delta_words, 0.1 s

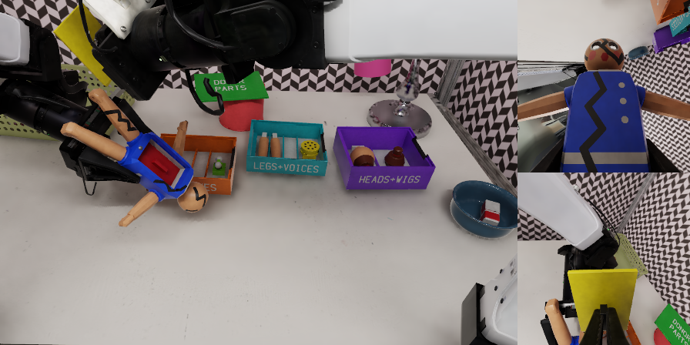R -167 169 404, -77 34 54, 41 -39 83, 6. L -154 330 412, 91 35 -22, 34 -31 89, 60. Camera 480, 2 65 76, 100 -3 0

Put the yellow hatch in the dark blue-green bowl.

R right 1 down 30 near 3 tipnear 2 cw 1 tipright 4 close 4 L right 4 up 15 away 4 ccw 1 tipright 3 close 41
